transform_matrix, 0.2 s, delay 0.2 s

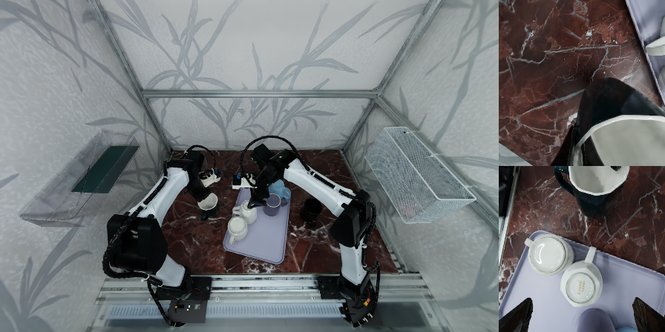R 297 60 186, -11 52 -85, 99 12 -6, 94. L 324 263 140, 13 -4 -99, -69 -72 -6, 6. Camera -49 60 799, 64 0 -77, 0 -100 0
right matrix: -0.072 0.991 -0.112 0.297 0.845 0.120 0.521 0.060 0.530 -0.057 -0.846 0.186; gripper: 0.094
left matrix: 0.710 -0.692 0.134 0.324 -0.693 -0.720 -0.044 0.263 0.126 -0.062 -0.990 0.140; gripper: 0.006

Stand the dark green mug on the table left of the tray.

right matrix: -0.281 0.951 -0.129 0.298 0.888 0.308 0.340 0.043 0.363 -0.019 -0.932 0.150
left matrix: 0.761 -0.640 0.103 0.316 -0.637 -0.768 -0.064 0.262 0.120 -0.017 -0.993 0.141; gripper: 0.000
